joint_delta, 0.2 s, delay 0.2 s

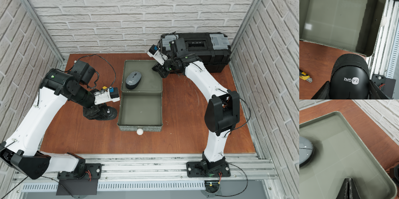R joints 20 108 98 -38 -28 -29, 449 -63 222, 40 65 -65, 85 -52 1, 0. L joints -24 78 90 -91 20 51, 192 154 262, 2 -39 -92, -98 -21 6, 57. Camera -141 -39 908, 51 1 -86, -1 -100 -2

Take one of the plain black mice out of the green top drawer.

R502508497490507504500 L595362218750460294496
